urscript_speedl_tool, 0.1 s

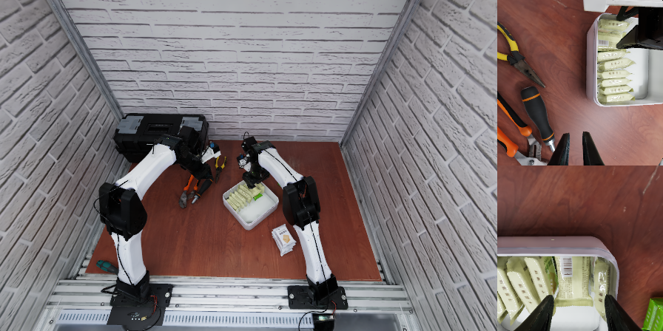R 36 828 544, -8 99 8, 77 1 64, 49. L -155 743 524, 43 89 12, 64 -21 -74, 16. Camera 900, 1 79 61, 100 -1 0

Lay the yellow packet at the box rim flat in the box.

speedl(in_tool([0.002, -0.003, 0.001, 0.00, 0.00, 0.00]), a=5) # right
rq_move(113) # right
speedl(in_tool([0.000, 0.000, 0.000, 0.00, 0.00, 0.00]), a=5) # left
rq_move(212) # left
